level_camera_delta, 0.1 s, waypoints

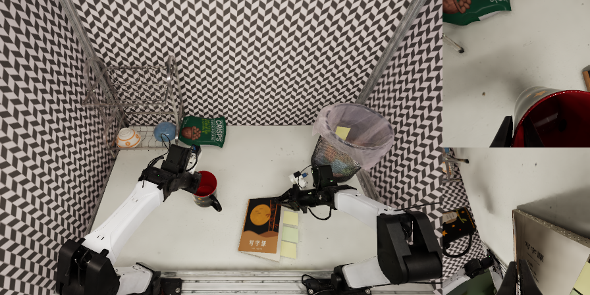R 209 792 389, -79 58 18, 56 81 -15, 2. L -102 703 435, 23 81 53, 92 0 -40, 10. Camera 877, 0 77 63, 100 1 0

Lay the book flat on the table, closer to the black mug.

R483505533499500501498 L432508491495477501490
